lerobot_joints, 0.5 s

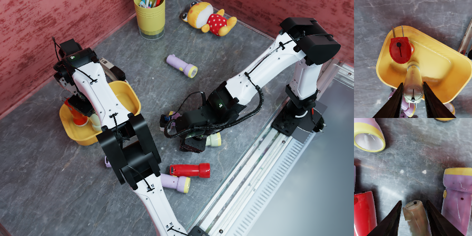R joints 64 105 63 -26 14 33, 213 31 23, 37 20 -91, 48 -88 1, 44. L joints -19 131 126 -73 -5 -24, 469 157 116, 23 2 -97, 10 -100 0, 35. Camera -27 365 862, 32 -40 -86, -77 -63 0
{"right_j1.pos": 63.7, "right_j2.pos": 105.4, "right_j3.pos": 62.7, "right_j4.pos": -25.9, "right_j5.pos": 13.9, "right_j6.pos": 33.0, "right_grip.pos": 49, "left_j1.pos": -18.8, "left_j2.pos": 130.8, "left_j3.pos": 126.1, "left_j4.pos": -73.0, "left_j5.pos": -5.2, "left_j6.pos": -24.2, "left_grip.pos": 39}

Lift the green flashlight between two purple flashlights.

{"right_j1.pos": 62.2, "right_j2.pos": 100.0, "right_j3.pos": 61.8, "right_j4.pos": -28.4, "right_j5.pos": 5.1, "right_j6.pos": 23.4, "right_grip.pos": 0, "left_j1.pos": -18.8, "left_j2.pos": 131.4, "left_j3.pos": 127.1, "left_j4.pos": -73.1, "left_j5.pos": -4.7, "left_j6.pos": -23.7, "left_grip.pos": 58}
